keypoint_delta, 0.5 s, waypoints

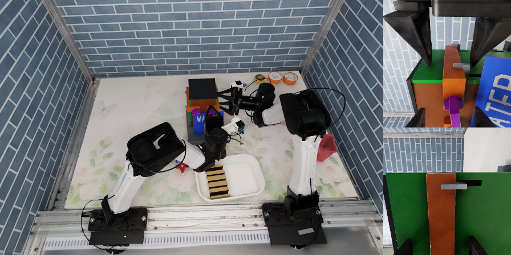R 99 688 616, -98 0 17, 0 100 0, 60. L 63 685 544, -7 0 100, 2 100 0, 55. Camera 836, -2 82 57, 100 2 0

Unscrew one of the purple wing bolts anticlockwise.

R499501501501496507502505505 L501503501504498499505507501
